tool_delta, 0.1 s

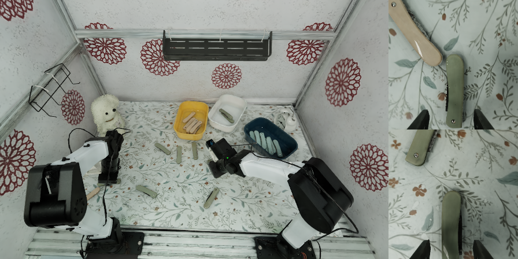R 89 751 400, -22 88 41, 87 -1 49, 46. L -370 743 341, -34 94 -6, -13 2 99, 45. Camera 792, -1 77 63, 100 1 0

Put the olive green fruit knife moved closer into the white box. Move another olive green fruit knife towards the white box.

R508499517500501500499 L500505517499500499501
